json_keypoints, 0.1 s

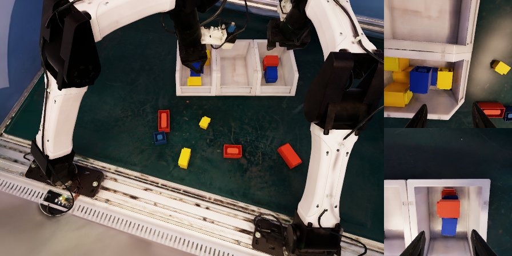R 510 -164 121, 26 9 -96, 27 -96 -2, 53. L 379 49 130, 5 -17 -98, -93 -37 2, 53. Camera -87 -78 699, 42 13 -90, 28 -96 -1
{"right": {"points": [478.3, -175.4, 236.5, 500.3, -129.4, 121.9, 519.9, -199.4, 120.7]}, "left": {"points": [373.4, 69.3, 248.1, 345.3, 35.1, 130.7, 413.5, 62.0, 129.4]}}

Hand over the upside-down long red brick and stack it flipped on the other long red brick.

{"right": {"points": [478.3, -175.4, 236.5, 500.5, -129.8, 122.0, 519.9, -199.0, 120.7]}, "left": {"points": [351.4, 79.9, 254.7, 327.1, 41.0, 137.8, 387.3, 84.2, 134.5]}}
